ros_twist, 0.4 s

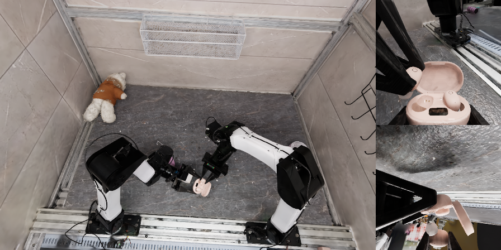R 168 -34 112, -51 43 -74, -46 -87 -19, 19. L 157 -3 62, -32 -93 -20, -92 35 -17, 59. Camera -84 40 869, 55 1 -83, 5 -100 3

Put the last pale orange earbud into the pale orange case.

right_twist: {linear: {x: -0.001, y: 0.001, z: 0.001}, angular: {x: 0.00, y: 0.00, z: 0.00}}
right_gripper: {position: 0.016}
left_twist: {linear: {x: 0.000, y: 0.000, z: 0.001}, angular: {x: 0.00, y: -0.01, z: 0.00}}
left_gripper: {position: 0.049}
